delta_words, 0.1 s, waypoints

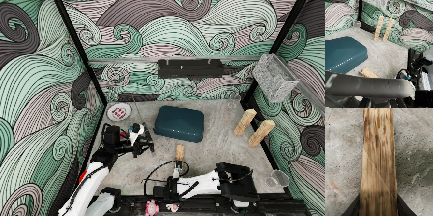R 54 873 254, 10 80 59, 99 0 -16, 45. L -79 648 357, 92 26 28, 35 -27 -90, 27. Camera 897, -2 74 67, 100 3 0

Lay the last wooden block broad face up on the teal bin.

R left 1 up 50 tipaway 0 close 45 L right 0 tipaway 0 close 27
